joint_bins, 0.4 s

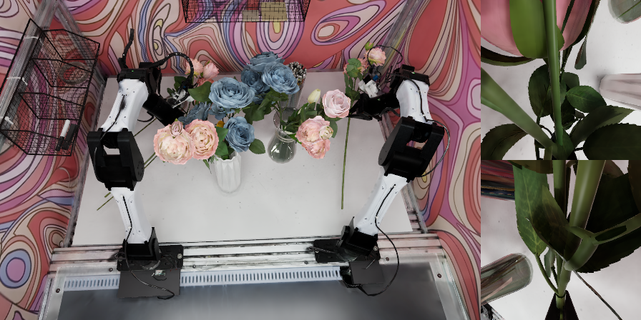R joints -21 122 107 -72 -37 -14, 431 -365 132, 26 54 -80, -3 -83 -56, 2. L joints -4 118 108 -79 30 46, 394 198 150, -2 -51 -86, -75 -56 35, 4. Camera -157 35 964, 46 -2 -89, -4 -100 0

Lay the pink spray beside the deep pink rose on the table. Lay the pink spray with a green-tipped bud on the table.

130 155 146 119 137 126 0 121 159 146 129 115 122 0
